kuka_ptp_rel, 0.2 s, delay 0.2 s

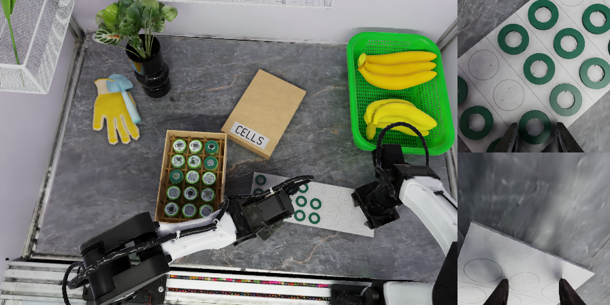R joints 2 90 47 -54 -1 67, 213 -296 19, -11 1 -99, -91 -41 9, 50. L joints -63 104 56 -13 -8 -12, 204 -48 18, 32 -36 -88, -75 -66 0, 37. Camera 43 53 901, 34 2 -94, 6 -100 0

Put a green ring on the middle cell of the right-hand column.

L: PTP_REL {A1 0.22, A2 -0.23, A3 0.26, A4 0.18, A5 -0.36, A6 -0.12}
L: GRIP(25.7)
